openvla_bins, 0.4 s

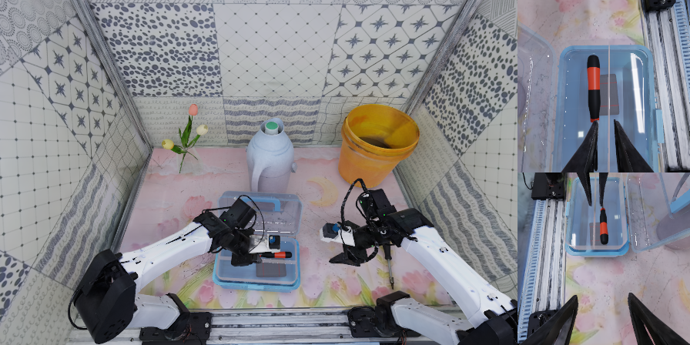R 216 226 757, -62 47 63, 4 -78 62, 60. L -3 259 790, 50 55 67, -5 79 -61, 18. Camera 885, 0 -63 -77

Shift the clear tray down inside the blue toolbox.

128 128 128 128 128 128 176 128 128 128 128 128 128 52
